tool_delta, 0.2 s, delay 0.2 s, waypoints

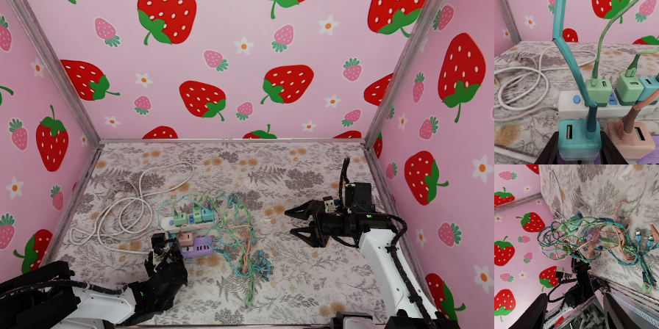R 122 688 379, -83 47 31, 29 83 -48, 58. L -235 806 374, -14 26 96, 99 1 14, 39. Camera 887, 0 76 65, 100 0 0

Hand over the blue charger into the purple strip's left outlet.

R500501500500500500501 L492499501500499501461
